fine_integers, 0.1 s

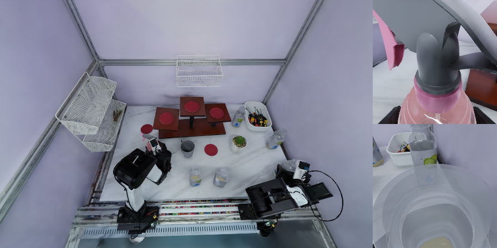R 181 -483 103, 91 -22 -35, -24 -97 -1, 91. L 352 256 81, 86 48 -18, 48 -88 -1, 74. Camera -117 74 883, 62 -2 -79, -3 -100 1
18145,-48334,10341,24684,-3047,17077,9134,35222,25634,8079,-21233,-5412,-17701,7433

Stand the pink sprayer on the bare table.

18141,-48341,10336,24676,-3052,17083,5114,35156,25651,8069,-21213,-5427,-17605,9156
